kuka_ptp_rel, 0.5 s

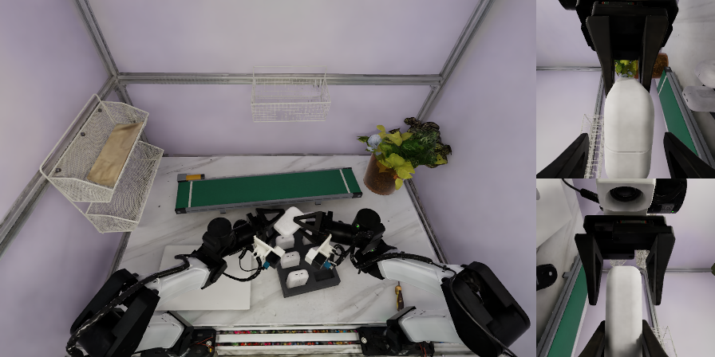R joints 27 77 27 50 -48 -89, 259 -28 230, 26 96 -1, 1 0 100, 27. L joints -34 76 26 49 29 90, 270 23 230, 45 -89 -2, -2 1 -100, 65. Camera -119 70 887, 64 -2 -77, -2 -100 1

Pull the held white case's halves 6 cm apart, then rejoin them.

R: PTP_REL {A1 -0.09, A2 0.11, A3 0.19, A4 -0.13, A5 -0.12, A6 0.00}
R: GRIP(11.9)
L: PTP_REL {A1 -4.71, A2 -5.17, A3 1.81, A4 -15.66, A5 -14.33, A6 -9.82}
L: GRIP(92.6)
